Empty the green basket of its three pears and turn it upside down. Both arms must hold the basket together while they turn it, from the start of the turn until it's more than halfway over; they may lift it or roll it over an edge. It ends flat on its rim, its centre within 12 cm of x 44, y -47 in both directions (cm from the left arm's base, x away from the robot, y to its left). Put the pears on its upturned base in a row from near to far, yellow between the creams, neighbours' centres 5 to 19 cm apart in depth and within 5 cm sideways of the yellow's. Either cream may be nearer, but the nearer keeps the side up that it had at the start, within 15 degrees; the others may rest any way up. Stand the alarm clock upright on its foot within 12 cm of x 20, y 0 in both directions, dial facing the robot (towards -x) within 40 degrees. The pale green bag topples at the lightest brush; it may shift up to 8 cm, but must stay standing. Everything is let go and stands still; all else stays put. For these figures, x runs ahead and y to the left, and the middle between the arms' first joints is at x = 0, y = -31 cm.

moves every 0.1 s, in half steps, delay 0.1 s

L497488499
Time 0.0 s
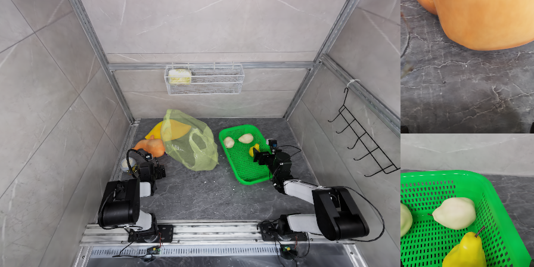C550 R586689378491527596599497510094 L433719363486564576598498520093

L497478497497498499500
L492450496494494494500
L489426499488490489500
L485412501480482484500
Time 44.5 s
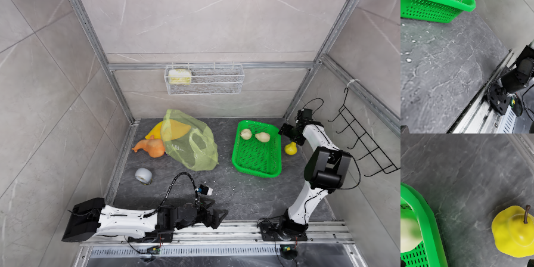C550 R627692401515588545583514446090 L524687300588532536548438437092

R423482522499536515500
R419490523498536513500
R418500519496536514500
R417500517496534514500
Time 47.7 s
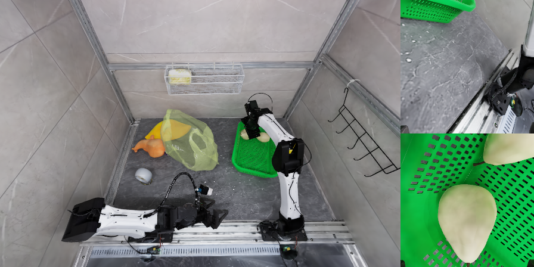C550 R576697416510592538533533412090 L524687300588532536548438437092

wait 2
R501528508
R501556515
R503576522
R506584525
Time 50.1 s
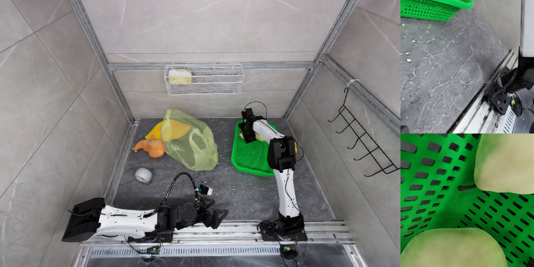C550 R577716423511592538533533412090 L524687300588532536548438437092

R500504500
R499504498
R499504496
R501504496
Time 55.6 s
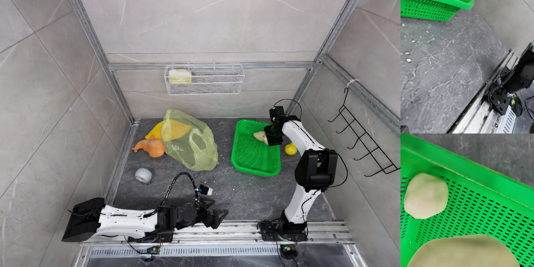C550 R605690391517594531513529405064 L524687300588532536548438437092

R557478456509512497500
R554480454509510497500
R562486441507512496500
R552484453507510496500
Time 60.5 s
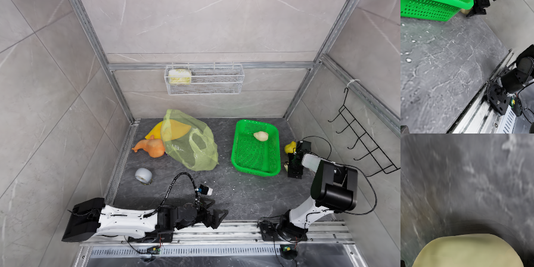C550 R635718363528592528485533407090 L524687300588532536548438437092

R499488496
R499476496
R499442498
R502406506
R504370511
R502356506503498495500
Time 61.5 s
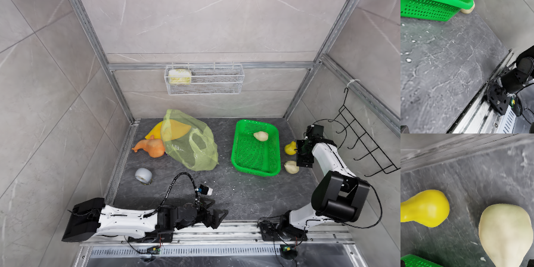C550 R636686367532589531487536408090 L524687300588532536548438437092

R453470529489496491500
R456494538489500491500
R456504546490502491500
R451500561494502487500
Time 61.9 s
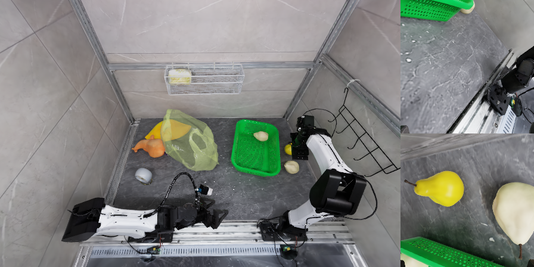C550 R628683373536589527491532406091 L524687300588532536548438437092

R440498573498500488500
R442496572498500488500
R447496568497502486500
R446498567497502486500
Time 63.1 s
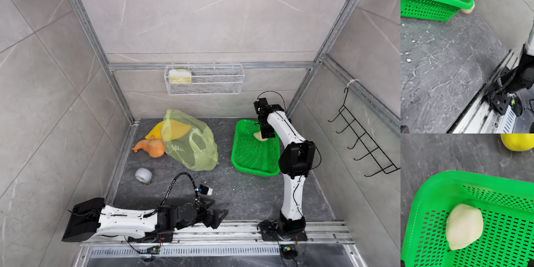C550 R599686409549582529501532405091 L524687300588532536548438437092

R465552529491500486500
R475550519491498486500
R481542513494498487500
R484534514497498491500
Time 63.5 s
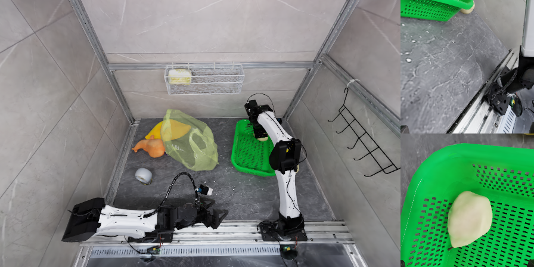C550 R596692412553581526503529404091 L524687300588532536548438437092

R484530514497498492500
R482526515497498492500
R482526515498498494500
R480526511497498492500
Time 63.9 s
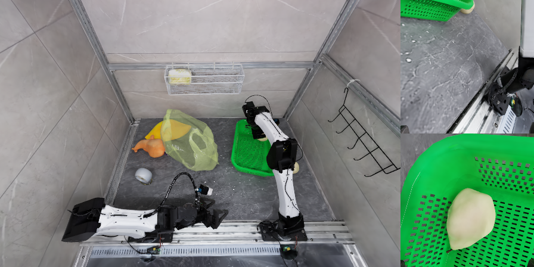C550 R595695415554580527503529404091 L524687300588532536548438437092

R483528506496498493500
R484528508496498493500
R485524505496498495500
R488520502496498495500
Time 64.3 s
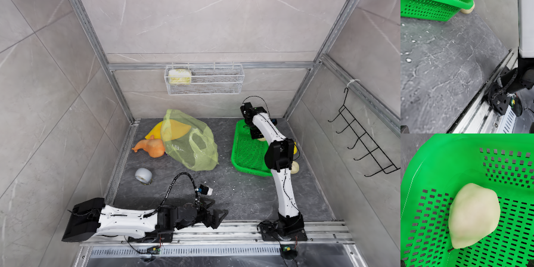C550 R593697416555579526504529404091 L524687300588532536548438437092

R489516499496498495500
R489514499496498495500
R489514499496498495500
R489514499
R489514499
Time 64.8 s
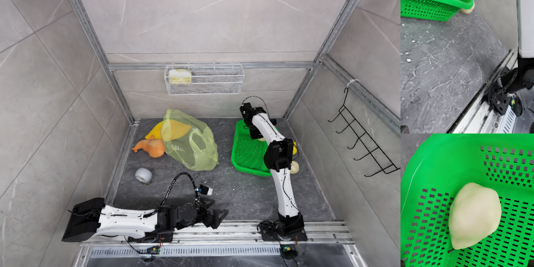C550 R593698416556579526504529404091 L524687300588532536548438437092

R494510500
hold
hold
R504496499
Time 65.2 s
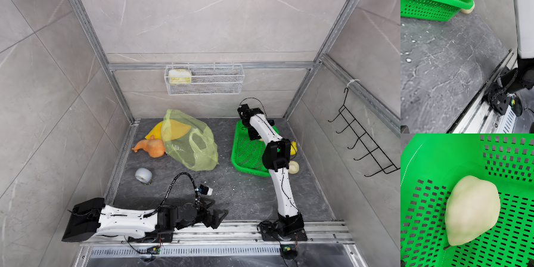C550 R592699416557578526506527404091 L524687300588532536548438437092

hold
hold
R515514501505506503500
R528530503508510506500
R540546507511514507500
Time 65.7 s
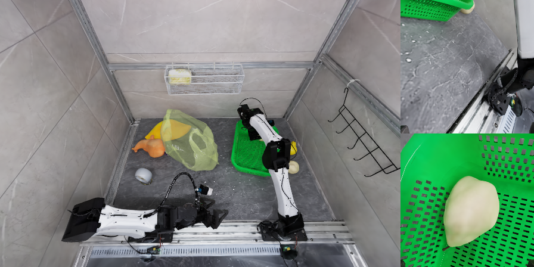C550 R592704415558578523505525403091 L524687300588532536548438437092

R549532519520514508500
R539500529524512509500
R530492532522506509500
R519488532520502508500
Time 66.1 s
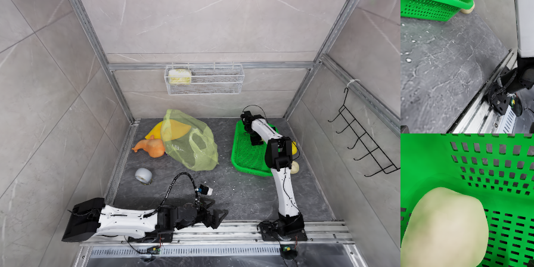C550 R600713415559578520498526404091 L524687300588532536548438437092

R515496527515500508500
R515498520511498507500
R515498518508498506500
R514502516506498506500
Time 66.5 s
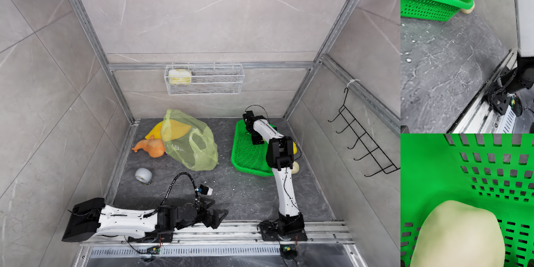C550 R603714418559578523497531405091 L524687300588532536548438437092

R511502513506498506500
R510508511504496505500
R510512511502496506500
R511512513502496506500
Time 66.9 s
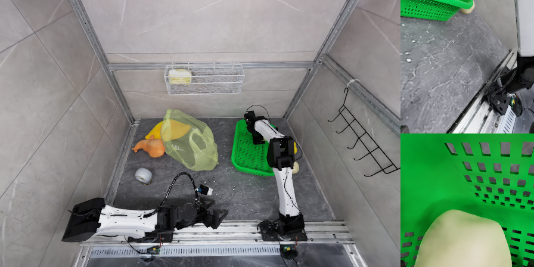C550 R604715418559577524497531405091 L524687300588532536548438437092

R508510512504498507500
R506510511503498508500
R503510508502498506500
R500510506502498506500
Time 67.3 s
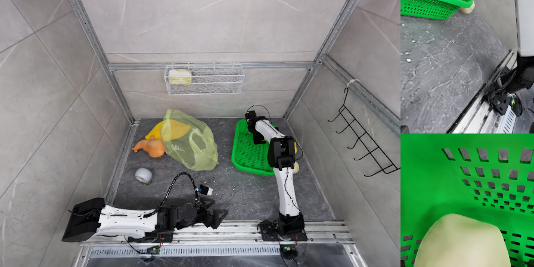C550 R605715419559577524497532405091 L524687300588532536548438437092

R500510506502498506500
R500510506502498506500
R502508506500498506500
R501506504
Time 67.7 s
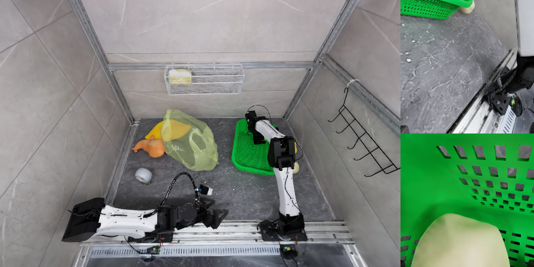C550 R605716420557578525497533406091 L524687300588532536548438437092

R501504502
hold
hold
R498500501500500500495
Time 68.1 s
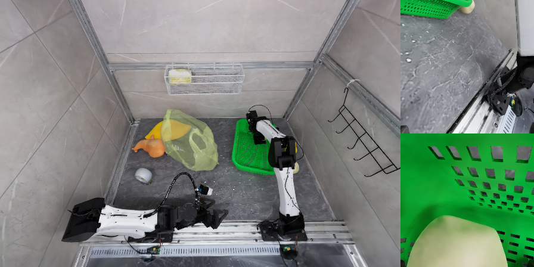C550 R605716420556579525497533406091 L524687300588532536548438437092

R498500501500500500495
R497500499499500498492
R499500498499500498492
R499500498499500498492
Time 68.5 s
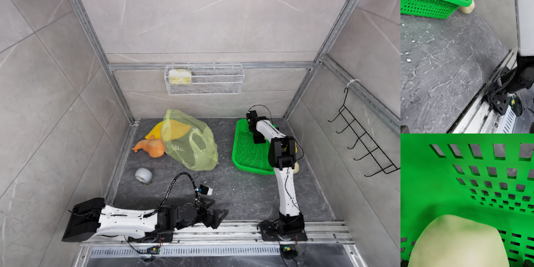C550 R605716420556579526497533406080 L524687300588532536548438437092

R499500498499500498492
R499500498499500498492
R499500498499500498492
R499500498499500498492
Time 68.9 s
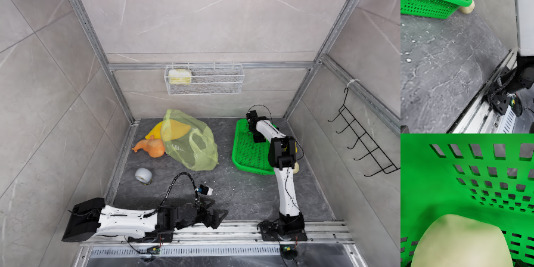C550 R605716420556579526497533406069 L524687300588532536548438437092

R501500497499500498492
R501500497499500498492
R503500497499500498492
R503500497499500498492
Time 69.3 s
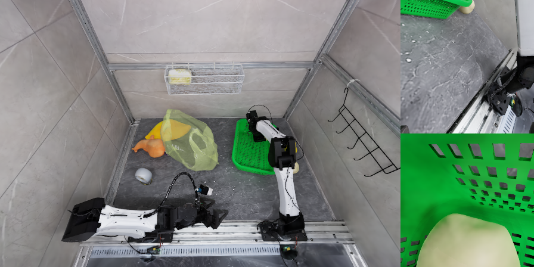C550 R605717420556579525497533406058 L524687300588532536548438437092

R504500499499500498492
R502498499500500500492
R500498500500500500495
R500498500500500500495
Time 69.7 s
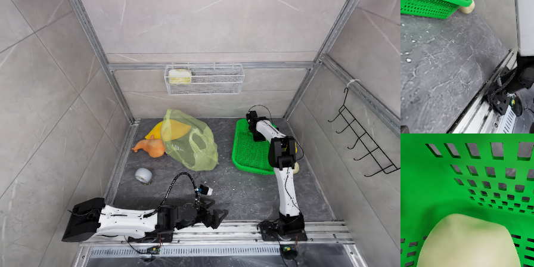C550 R605717420556579525497533406055 L524687300588532536548438437092

R500498500500500500506
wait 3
R499486496
R496474493
R489442487500496500500
R485408482500494500500
R478368473503484501500
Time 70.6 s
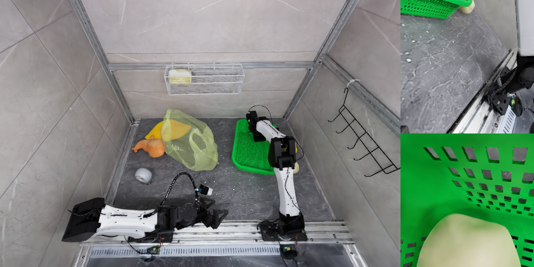C550 R606716418557579523497530405055 L524687300588532536548438437092

R470334472507478502500
R473356484509480503500
R480378467508476504500
R488410447501470504500
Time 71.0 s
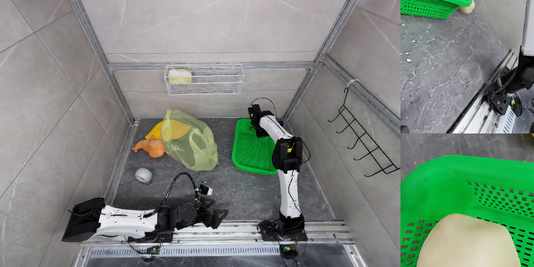C550 R603696415555578531506533406055 L524687300588532536548438437092

R500438426499468504500
R505440433509468508500
R507444447516470509500
R516454453518472509500
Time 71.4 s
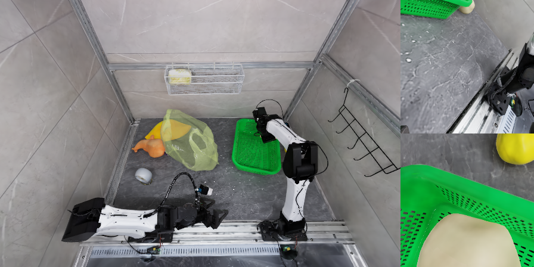C550 R605691398551580532520525405055 L524687300588532536548438437092

R520464453518472509500
R518470447516472509500
R508466472516478509500
R506464475518476509500
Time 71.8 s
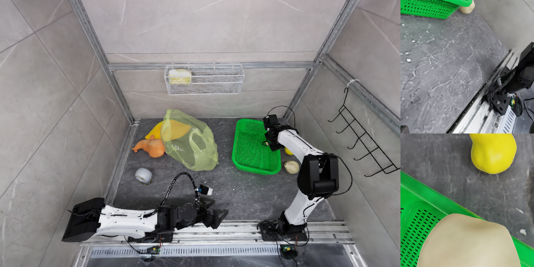C550 R610691385547581537530525408055 L524687300588532536548438437092

R509468470518474509500
R515476444513472508500
R511470465515478508500
R509466470517476507500
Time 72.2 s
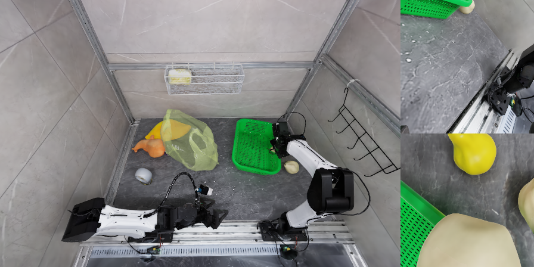C550 R614690375542581541538526411055 L524687300588532536548438437092

R508472466517474507500
R514478447513472508500
R508474466515476508500
R506470468517474507500
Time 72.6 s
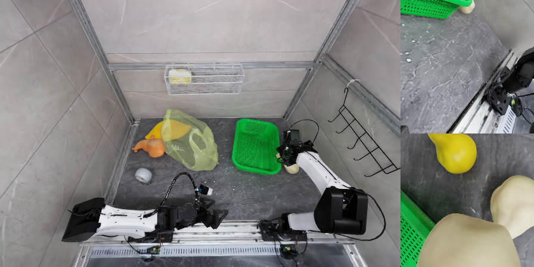C550 R618689364536581546546528415055 L524687300588532536548438437092

R506476462515472506500
R513480443513470506500
R505476465515474506500
R502478461512470504500
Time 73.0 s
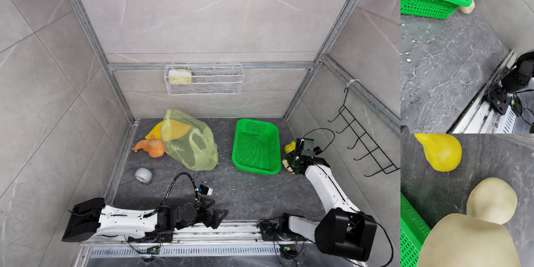C550 R623688354533580550551530419055 L524687300588532536548438437092

R502486455508468506500
R508490436506466506500
R500486456508470506500
R493500460509464503500
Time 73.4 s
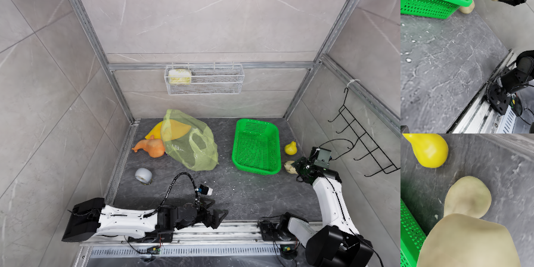C550 R628687343529580552556530423055 L524687300588532536548438437092

R490518459508458506500
R494518464508462506500
R488530483511460503500
R479544505515454501500
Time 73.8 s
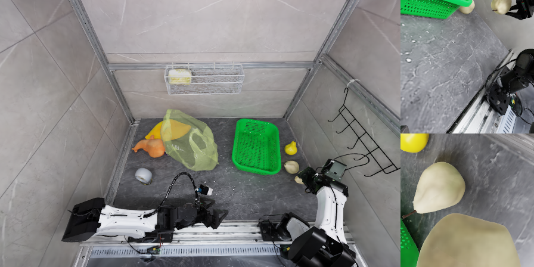C550 R629695334519583552565529430055 L524687300588532536548438437092

R480550511517458501500
R491548522520464497500
R497536535523468494500
R500532538525470494500
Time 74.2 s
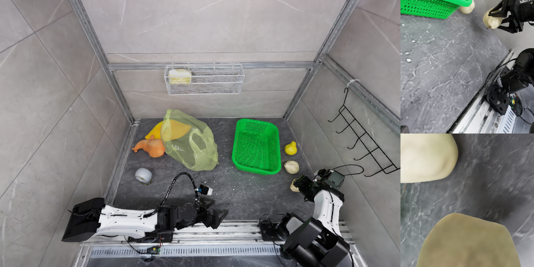C550 R626707331509585552572530437055 L524687300588532536548438437092

R504516537525476494500
R508504537525482494500
R506498538525484492500
R506498536523488494500
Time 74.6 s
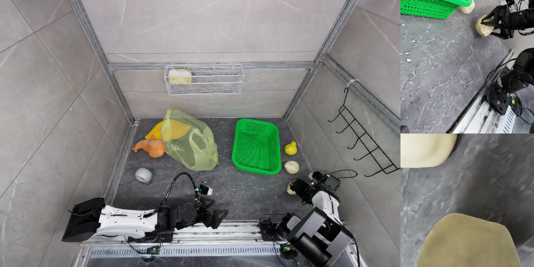C550 R626714332506584554576531443055 L524687300588532536548438437092

R505498532521490495500
R504494530520492497500
R506492530520492497500
R503492528520492497500
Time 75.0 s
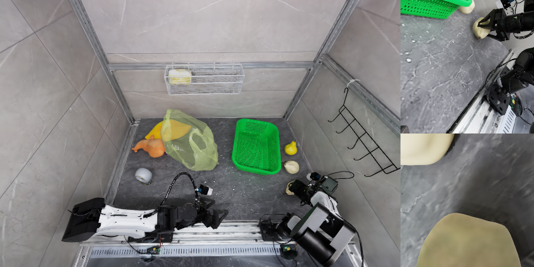C550 R626718333505583555578531445055 L524687300588532536548438437092

R503496527518494498500
R501496523518494498500
R501492521516494499500
R499492517513496500500
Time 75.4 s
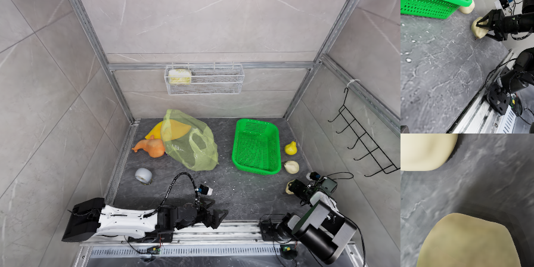C550 R627719334506581558579532447055 L524687300588532536548438437092

R496490514511496501500
R496490514511496503500
R496490512511496503500
R496490512511496501500
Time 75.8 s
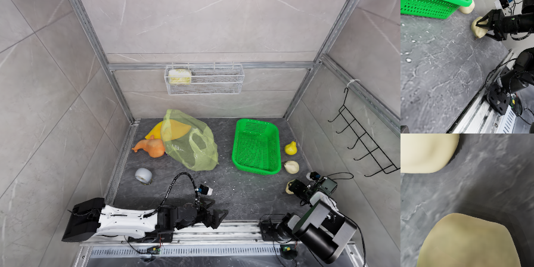C550 R627718334506581559579532448055 L524687300588532536548438437092

R496492512509496501500
R497492509507496502500
R496492508505498503500
R498494507
